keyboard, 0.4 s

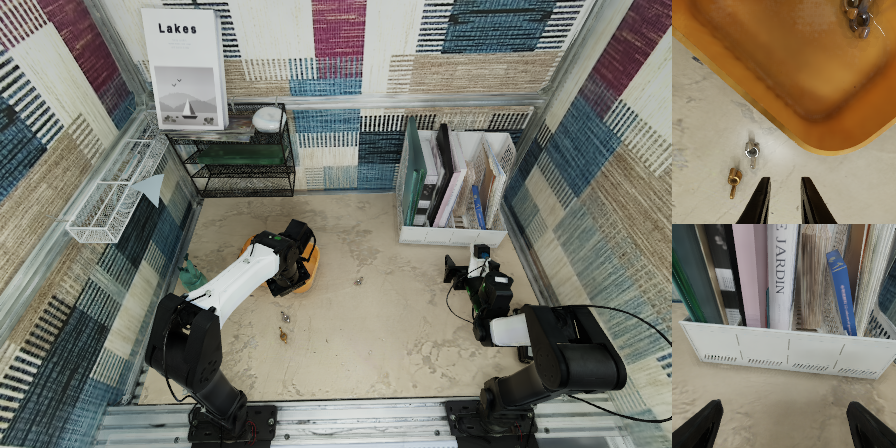R 358 781 490, 0 22 97, 100 -3 1, 89. L -137 783 405, -5 99 16, 86 -4 51, 24. Camera 891, -1 78 62, 100 1 0

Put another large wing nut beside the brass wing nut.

L> d10 f3 w86 i3 q2 l1
